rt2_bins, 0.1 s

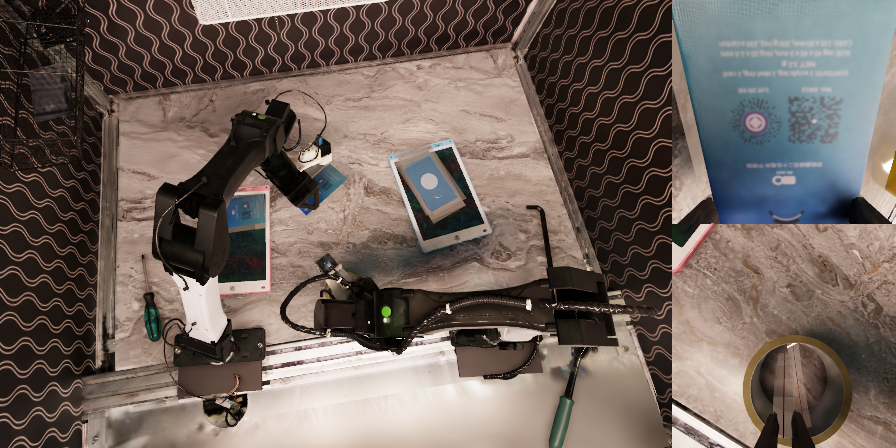R 85 23 95, 37 26 -89, 58 -81 0, 10. L 318 97 77, -24 -38 -90, -73 -53 42, 75. Camera -25 36 918, 31 -1 -95, -7 -100 -2

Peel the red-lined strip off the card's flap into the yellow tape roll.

0 128 128 128 128 128 128 244 128 128 128 128 128 128 84
